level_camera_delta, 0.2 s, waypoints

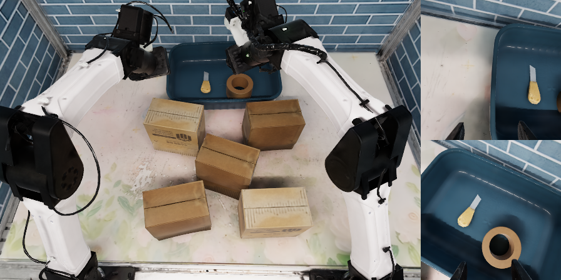R 60 535 542, -30 76 57, 88 -1 47, 40. L -163 562 543, 10 78 61, 98 -18 7, 49. Camera 715, -2 88 48, 100 2 0

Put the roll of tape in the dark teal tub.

done
